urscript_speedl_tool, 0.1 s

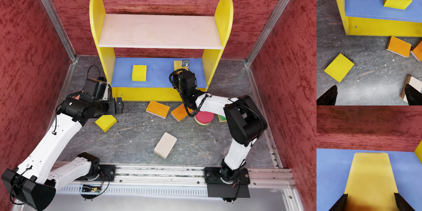R 136 746 652, -4 33 94, 100 -3 5, 58. L -185 703 430, 21 81 55, 98 -22 -5, 91. Camera 923, 2 85 53, 100 -2 0

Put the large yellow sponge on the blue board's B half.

speedl(in_tool([-0.023, -0.005, 0.012, 0.00, 0.00, 0.00]), a=5) # right
rq_move(122) # right
speedl(in_tool([-0.027, -0.052, -0.007, 0.06, 0.09, 0.27]), a=5) # left
rq_move(0) # left
